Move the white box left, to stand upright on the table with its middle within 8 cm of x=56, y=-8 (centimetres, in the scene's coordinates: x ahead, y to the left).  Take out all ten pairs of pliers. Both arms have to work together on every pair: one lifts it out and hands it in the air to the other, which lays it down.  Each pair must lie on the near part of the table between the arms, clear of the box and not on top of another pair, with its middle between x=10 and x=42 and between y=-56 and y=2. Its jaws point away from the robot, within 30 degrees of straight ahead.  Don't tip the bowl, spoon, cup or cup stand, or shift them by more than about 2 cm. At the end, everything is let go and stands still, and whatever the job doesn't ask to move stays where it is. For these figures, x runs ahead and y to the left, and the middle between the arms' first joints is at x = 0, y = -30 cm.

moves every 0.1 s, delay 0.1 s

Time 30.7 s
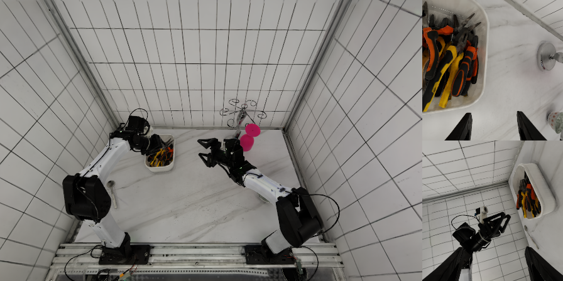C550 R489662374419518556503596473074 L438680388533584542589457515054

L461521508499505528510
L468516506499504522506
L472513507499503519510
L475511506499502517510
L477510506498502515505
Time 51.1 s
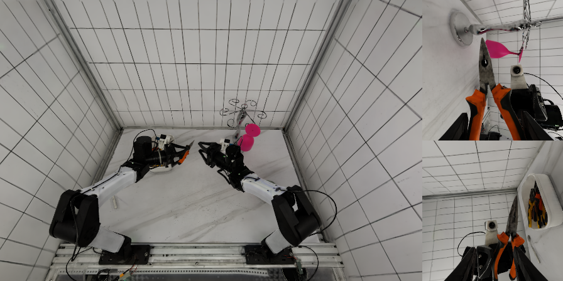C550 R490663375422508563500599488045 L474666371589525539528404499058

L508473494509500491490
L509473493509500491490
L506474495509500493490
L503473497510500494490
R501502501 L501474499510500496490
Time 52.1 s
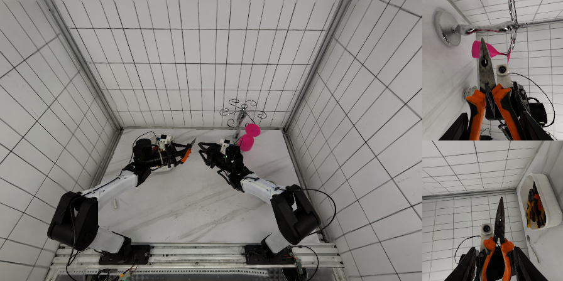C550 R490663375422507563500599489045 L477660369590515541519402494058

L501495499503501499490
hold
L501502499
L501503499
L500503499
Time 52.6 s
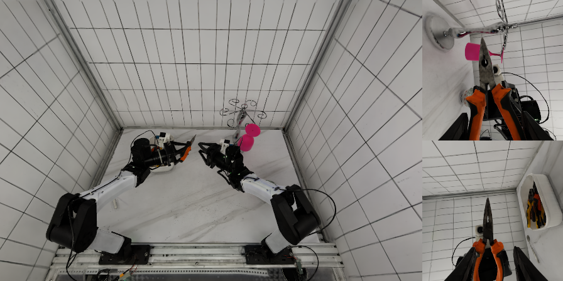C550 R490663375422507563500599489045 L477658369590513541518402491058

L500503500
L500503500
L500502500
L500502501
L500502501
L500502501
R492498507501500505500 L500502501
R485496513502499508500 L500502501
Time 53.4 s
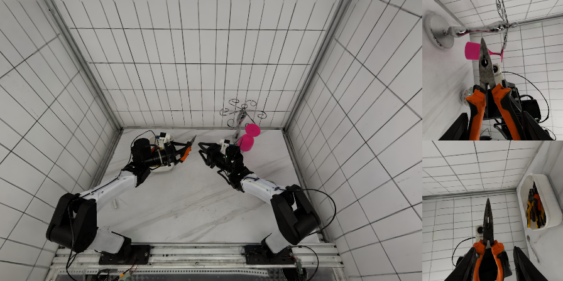C550 R490663375422506563500599489045 L477658369590513541518402491058

R483494516502499510500 L500502501
R482486515503499509500 L500502500
R483474512505499509500 L500502501
R483471510506499508500 L500502501
R486476509505499506500 L500502500
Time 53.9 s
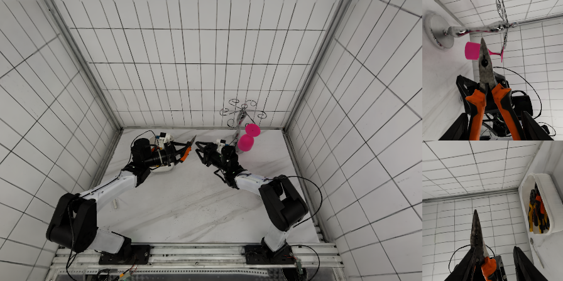C550 R485666381422502562493599489045 L477658369590513541518402491058

R488483508503499505500 L500502500
R491487506502500503500
R490487505501500503500
R489486505501500503500
R487487507501500503500
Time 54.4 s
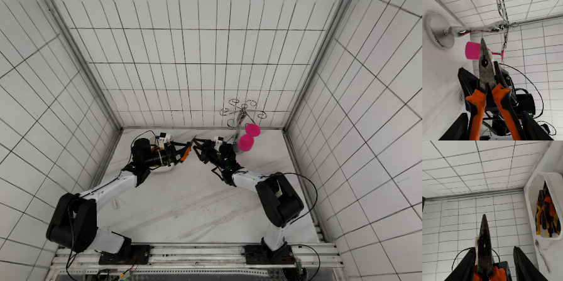C550 R482664383421499562492599491045 L477659369590513541518402491058

R490489506
R493491504
R495491502
R495490502
R495490502
R495490502
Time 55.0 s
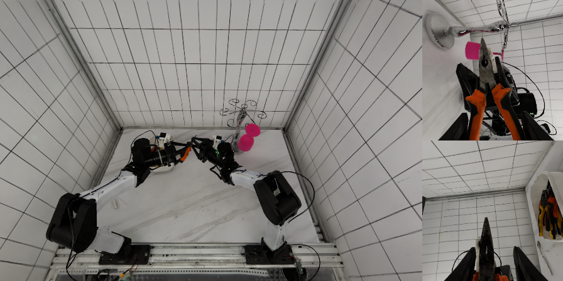C550 R481664384421498562491599491045 L477659369590513541518402491058

R496492501
R497497501
hold
R500502501
R500502500
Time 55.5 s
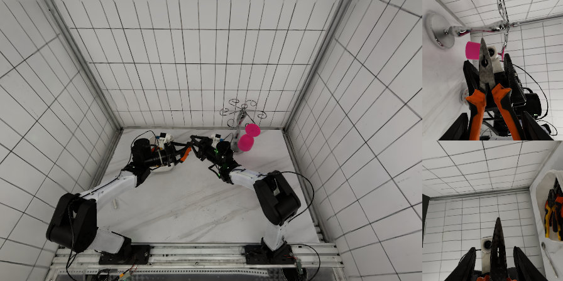C550 R480661384422497562489599492045 L477659369590513541518402491058

hold
hold
hold
hold
hold
hold
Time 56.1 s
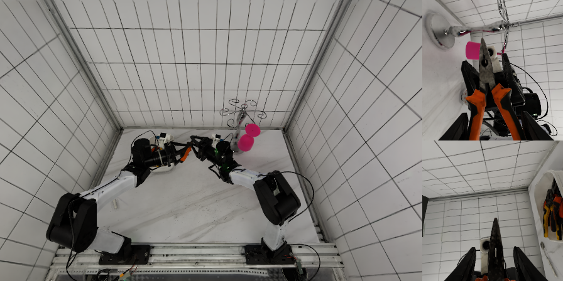C550 R480662384422497562489599491045 L477659369590513541518402491058

R500499500501500500460
R500499500501500500460
R500499500501500500476
R500498500501500500484
R500499500501500500484
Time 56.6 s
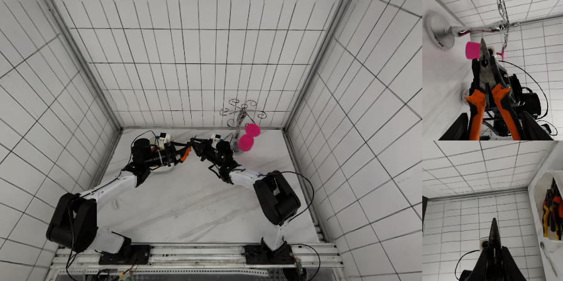C550 R480662384422498562490599491017 L477659369590513541518402491058

R500498500501500500484
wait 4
L500500501500500500516
L500500501500500500516
L500500501500500500515
R500497500
R500496499
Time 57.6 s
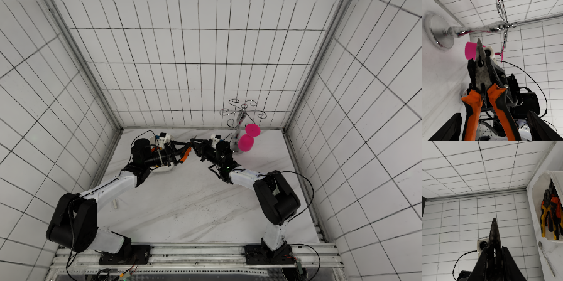C550 R480663384422499562491599490017 L477659369590513541518402490073

R500495499
R506500500 L491500496
R511505500 L482499492
R508512496500498494490 L469499487499500503500
R503520492499496487490 L459499483499500505500
R501521492498496485490 L465498483499501505500
R501523491497496481490 L474508489497502512500
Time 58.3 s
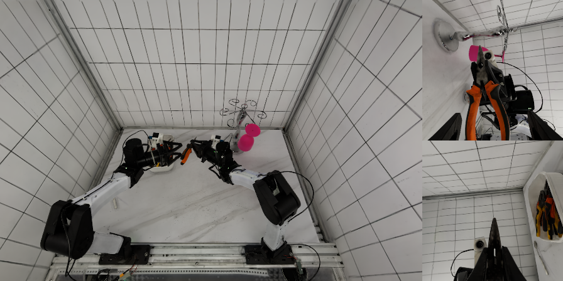C550 R480668384421506561499599490017 L466656368588514544521403489073

R501519490498495479490 L481520497495502518500
R502516490498494476490 L482524506494500524500
R501511489499493475490 L481526511495499527500
R500510488499492474490 L480533513493497529500
R500513486498491474490 L478538512492496530500
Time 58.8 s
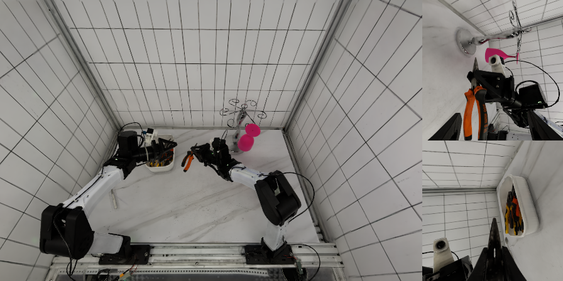C550 R480678382423531555528595486017 L461660372582536544545411490073

R502518486497492473490 L476537511492496531500
R504522486496493472490 L476535511492496531500
R505527487496493471490 L476533510493496531500
R506532488495493470490 L475532510493496531500
R507538489493494469490 L476532509493496531494
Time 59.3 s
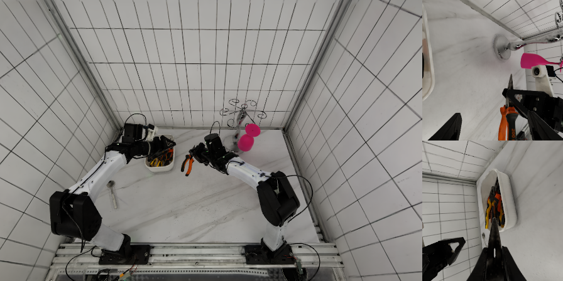C550 R478680380431554549557582490017 L454669380561564547573432497073

R508541488492494468490 L475530510493496531494
R510540487492494469490 L473530510493496531492
R511537486493494469490 L471529510493496531495
R512536486493495469490 L470529511493496531493
R512535486493495469490 L468528511493495531495
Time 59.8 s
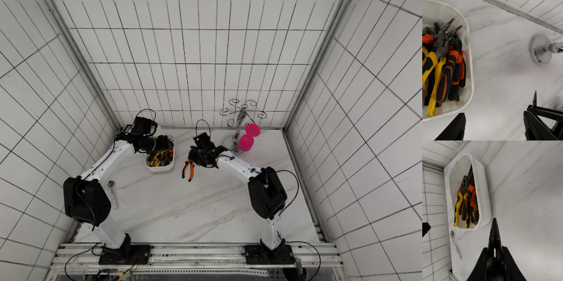C550 R477691378450576541582557493017 L447678388533582546592462502062

R513534486492495468490 L465529512494495531483
R515534485492495468490 L461529512494495531485
R518535485492495467490 L463525509494496527484
R520537484492496467490 L468520507495497523491
R521544484492496467490 L477512500496498515495
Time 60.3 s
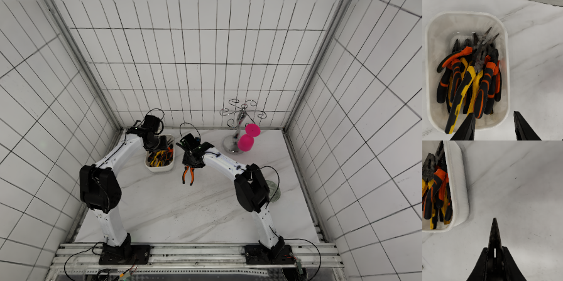C550 R476700377474590536596528498017 L437688395504590543600493506038

R522548484492496468490 L484505497496498510500
R522538485493497474490 L489502495497498506500
R522534487494499481490 L492502494496498504500
R521527490495500487490 L493504493496498503500
R518524492497501491490 L494504493496499503500
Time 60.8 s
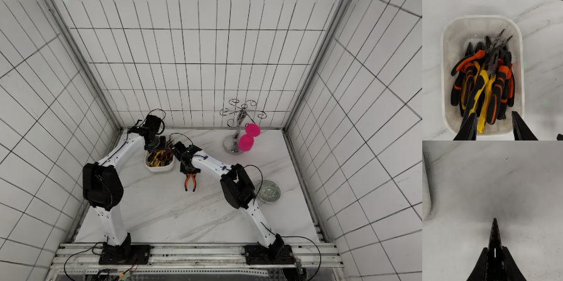C550 R477713375493595532600506502017 L434689396498590543600499507038

R517528492496501492490 L495504495497499502500
R517530491496501492490 L497503496
R515526491496501492490 L498502498
R514523492496501493490
R514522492496501493490
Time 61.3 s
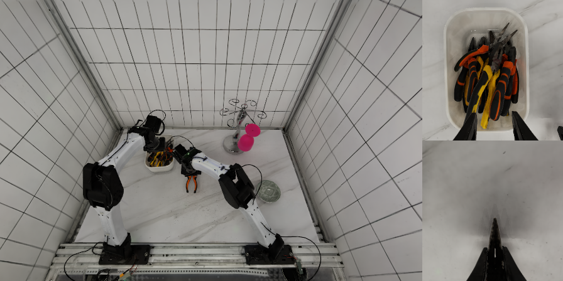C550 R477717375495594533600505502017 L433689394495591541600502508038

R515523490496501493490
R516525490495501493490
R516525489495501493490
R515521490495501493490
R515518490495501493490
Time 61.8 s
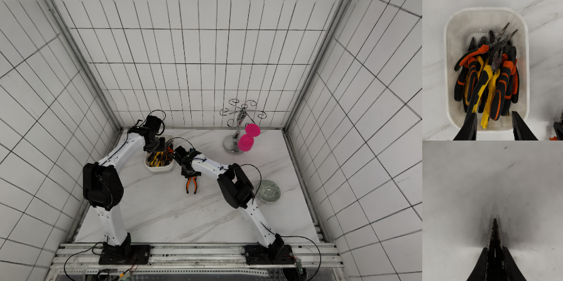C550 R477721375495594533600505502017 L433689394495591541600502508038

R515516490495501493490
R515514490495501493490
R515514490495501493490
R515514490495501493490
R515513490495501493490
R513511491496500494490
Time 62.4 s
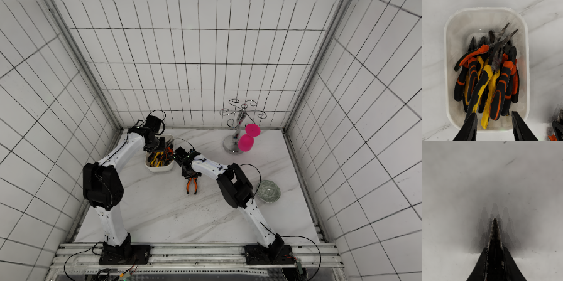C550 R479723374497595531600503502017 L433689394495591541600502508038

R510506493497500496490
R508504495498500497490
R508504495498500497490
R507504495498500497490
R507504495498500497490
R506504496498500497490
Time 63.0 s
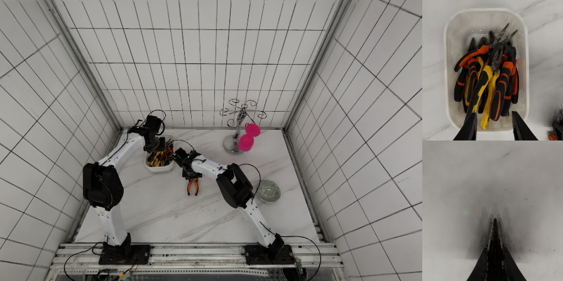C550 R479723374498595531600502501017 L433689394496591541600501508038

R506504496498500497490
R506504496498500497490
R506503496498500498490
R506503496498500498490
R505503496498500498490
R503503496
R503503497
R504503497
R503503497
R503503496
R503503496
R503503496
R503503497
R503503496
R503503496
R502503497498500498518 L499503507500503498500
R503503497498500498518 L498507513500507497500
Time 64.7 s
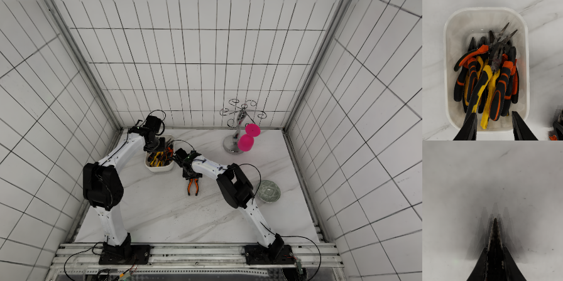C550 R480724373499595531600501501018 L433690394496591541600501507038

R502503497499500499516 L497513525501512494500
R495503499 L494515535502516493500
R494489499501499504500 L495514543504520491500
R494475500503500506500 L498512546506522490500
R494462501505500508500 L503511537506519492500
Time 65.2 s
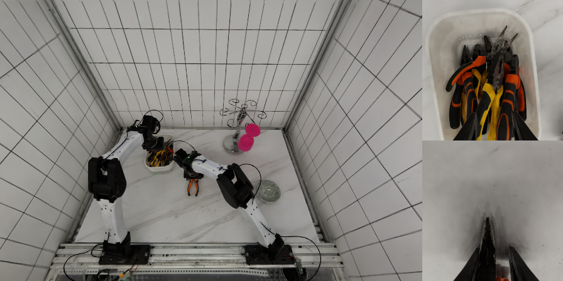C550 R483723372503595530600496501034 L430699405510592538599493493038

R490452505508500511500 L507509527505515494500
R483445511511500514500 L509506518504511496500
R477441517514500517500 L508502516505508497500
R473441521515500519500 L506500515505506498500
R472449521515500518500 L504498513504504498500
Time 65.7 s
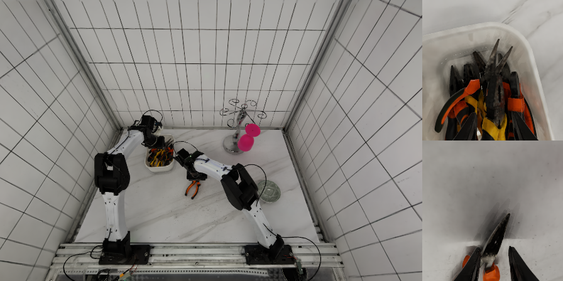C550 R488717367507596527600493501034 L432705411519591538597488481038

R471452522514500518500 L503498512504503499500
R471455522514500517500 L502498511503502499500
R471455522514500517500 L502498510503502499500
R470452523515500518500 L502499510503502499500
R469449524516500519500 L502499509503502499500
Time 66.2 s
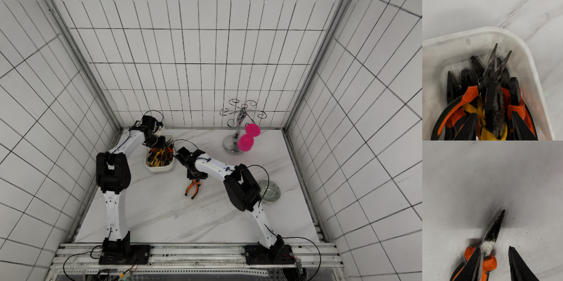C550 R488714367506596527600493501034 L432706412520590538597487480038

R469448524516500519500 L502499509503502499500
R469450524516500519500 L502499508503502499500
R470454523515500518500 L502498508
R470457523515500518500 L502498507
R470458523515500518500 L502498506
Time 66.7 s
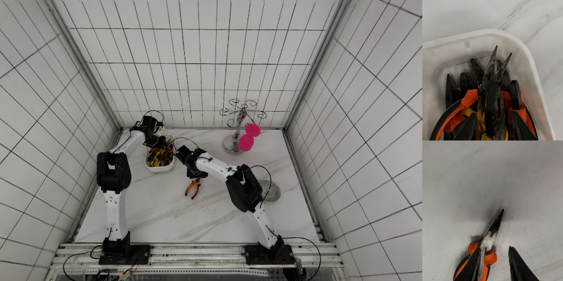C550 R488711367504596529600495501034 L432707413520590539597487480038

R470459523515500517500 L502497506
R470459523515500517500 L502497506
R470462523514500517500 L501497505
R472470521512500515500 L501497504
R476480518509499512500 L500497502
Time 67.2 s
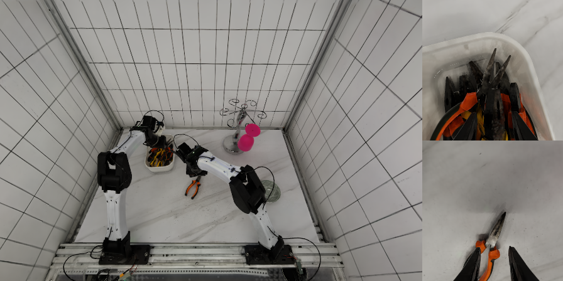C550 R485703370497593536600502501034 L433707414521589540597487478038

R481490513506499509500 L500498502
R487496508504500506500
R491498505503500504500
R494500503
R497501502
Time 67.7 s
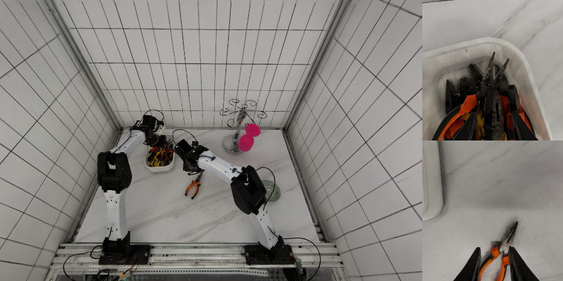C550 R481700373490591541599510502034 L433706415521589541597487478038

R500502500
R502503500
R502503499
R502503499
R502503499
R502503499
R502503499
R502503499
R502503499
R504506497498504499500 L500505501
R506509496496508499500 L501509503
R509516492494514498505 L501513506
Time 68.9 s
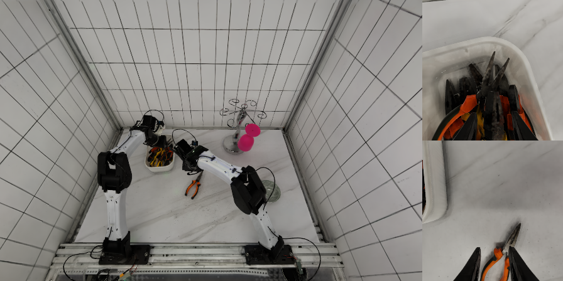C550 R480700373490590542599512499034 L433707415521589540597487478038

R512522489492519497505 L502514508
R514526488491522497505 L502508507
R515530488491524496500 L502503504
R515533488491524495500 L502499503
R514534489491523494500 L503498502
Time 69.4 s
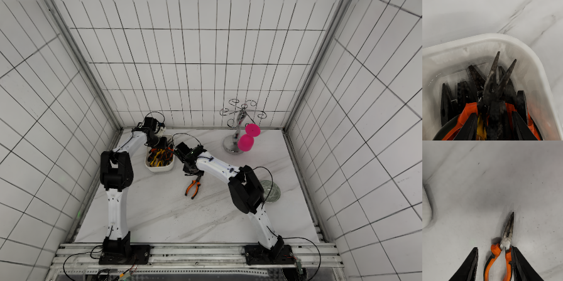C550 R484707369498594534596511474040 L433711416521589539597487478038

R511528492493518494500 L502498502
R509525494494511494500 L503498502
R507522496496506494500 L502498502
R505521498496503494500 L502498502
R505521498496502494500 L501499502
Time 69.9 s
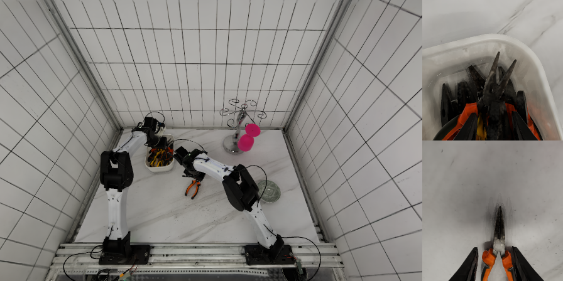C550 R486715367506596528591506460040 L433711416521589540597487478038

R505518498497501494500
R505516498497501494500
R505516498497501495500
R505517498497500494500
R506519498497500494500
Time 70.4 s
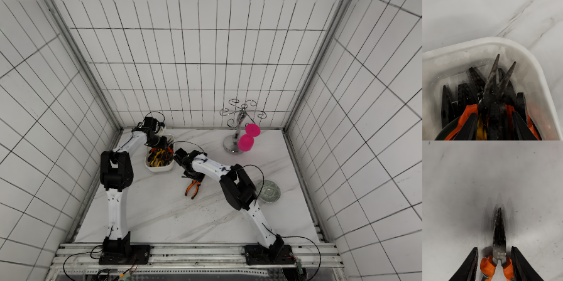C550 R485718367508596526591504459040 L433711417521589540597487478038

R505517498497500494500
R505513499498500495500
R504510499498500496500
R504508499498500496500
R504508499498500496500
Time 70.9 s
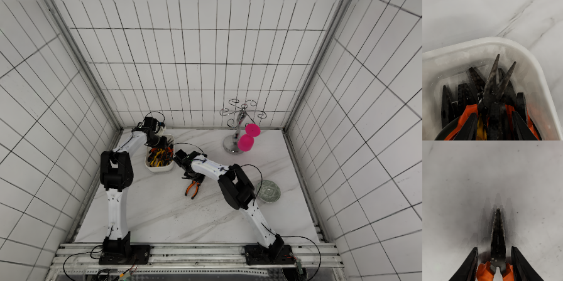C550 R486721367509596525591502459040 L433711417521589540597487478038

R504508499498500496500
R505508498498500496500
R505505498499500497500
R504502499
R502499501
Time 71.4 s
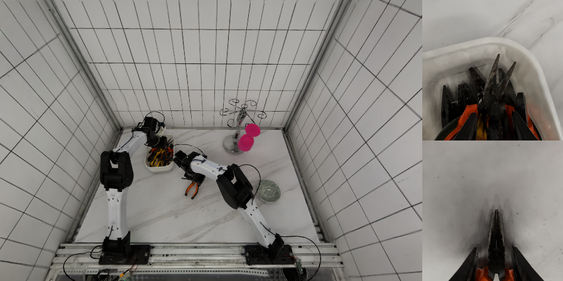C550 R486723367511597523591499459040 L433711417521589540597487478038

hold
hold
hold
hold
R501500500500500500460 L500500500500500500463
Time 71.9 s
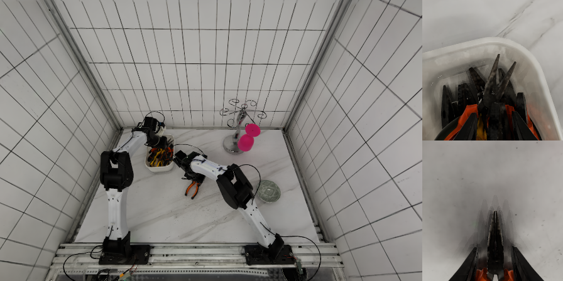C550 R487723367512596524591499459040 L433711417521589540597487478038

R500500499500500500460 L500500500500500500463
R500500499500500500482 L498501499499499501478
R500500499500500500484 L499500499500500501478
R500500500500500500484 L499500499500500501478
R500500500500500500484
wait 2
R497493502500494500490
R495486504500487500490
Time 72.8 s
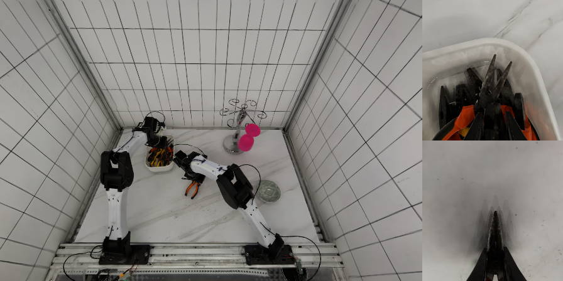C550 R487723367512596524591499459017 L434711417522589540597486478024

R495486504500488500490
R491486507500484501490
R487486510501480502490
R485486512501476503490
R483488513501476504490
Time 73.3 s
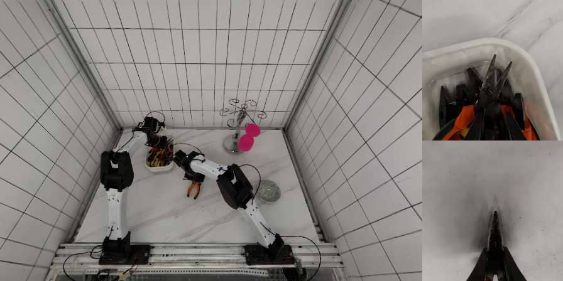C550 R486722367511596524597494478017 L434711417522589540597486478024

R483489513501481505490
R484491512502485505490
R485495512502489505490
R487500511501491505490
R488502510501492505490
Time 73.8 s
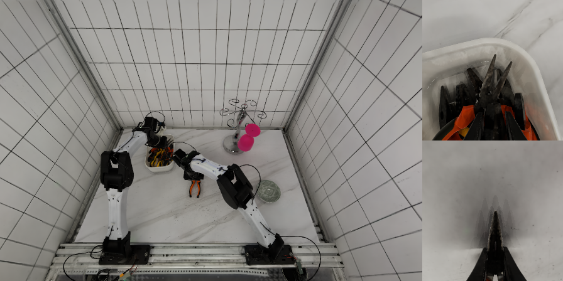C550 R483721369507597525600494496017 L434711417522589540597486478024

R489503510501493505490
R490501509501495505490
R492500508501497505490
R494500507500498504490
R495500506500499504490
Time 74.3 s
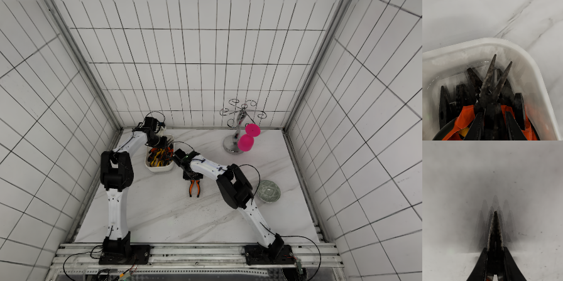C550 R482722370504597526600495501017 L434711417522589541597487478024

R495500506500499504490
R495500506500499504490
R496500505500500503490
R496500504
R496499502
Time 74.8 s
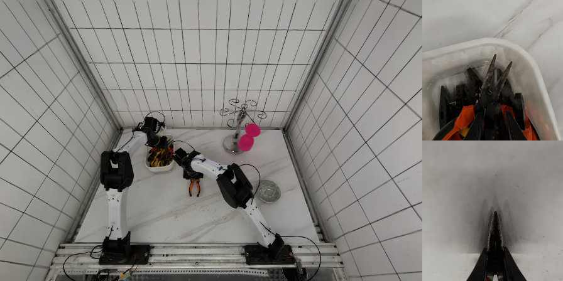C550 R482723371502597525600497501017 L434711417522589541597487478024

R496498502
R497498502
R498498501
R499498501
hold
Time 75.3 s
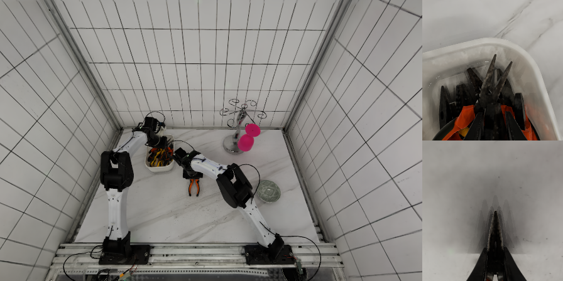C550 R481723371501597525600498502017 L434711417521589541597487478024

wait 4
R500499500500500500518 L500496501500501500490
R500499500500500500518 L499493504502502501490
R500499500500500500516 L499489506503503501490
R501501498 L499486508504504501490
R502493498501500501500 L498482510505504501490
R502484498502500502500 L498479512506505501490
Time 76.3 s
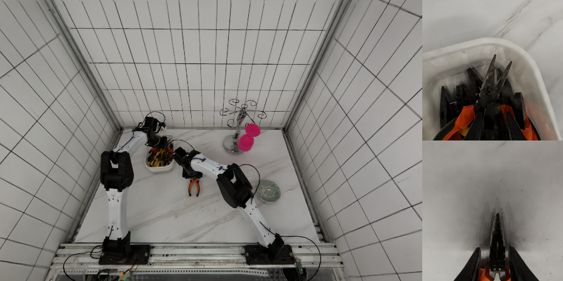C550 R480722372500597526600499501033 L433711417521589540596488477024

R502469499504500504500 L498476514507505500490
R502458498506500506500 L499474516508505499490
R502460498506500505500 L501475517508504498490
R502462498506500505500 L503474515509503497490
R503471498505500503500 L504474514509502497490
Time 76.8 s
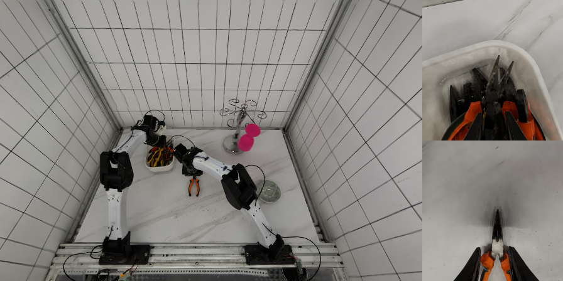C550 R480711372495595532600505502033 L432708417519589541596492474024

R504476498504500502500 L504474512509502497490
R505478498503500502500 L505473512509502497490
R505478498503500502500 L506472511509502496490
R505482498503500501500 L506471511509502496490
R505484497 L506471512509502496490
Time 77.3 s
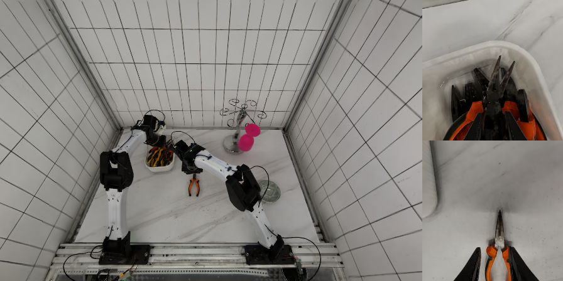C550 R479705373491593535600509502033 L431709417518590540596493474024

R505485497502500501500 L506469512510502496490
R506484497 L506469513510502496490
R506481497503500501500 L506469513510502496490
R505480497503500501500 L506470512509502496490
R505484496 L506474511508502496490
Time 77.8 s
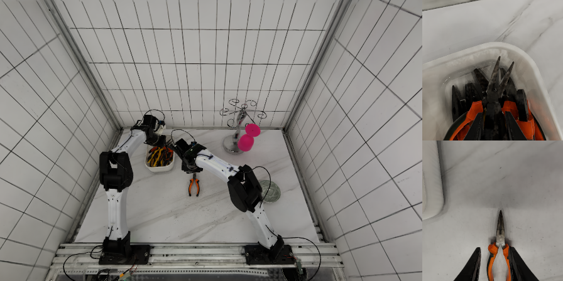C550 R479702373490593536599510502033 L432706418519588543596492473024

R506488497 L505481509506502497490
R506492497 L503489507504501498490
R506492497 L501496504
R506492497
R506492497
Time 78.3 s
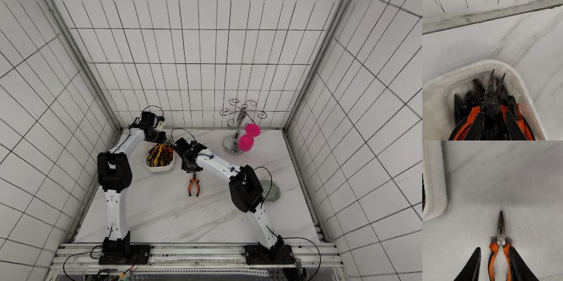C550 R479701373489592537599511502033 L433701420522585547595491471024

R506493497 L499502500
R505496497 L499503499
R503500498 L499503499
R501503499 L499504499
R500503500 L499503499
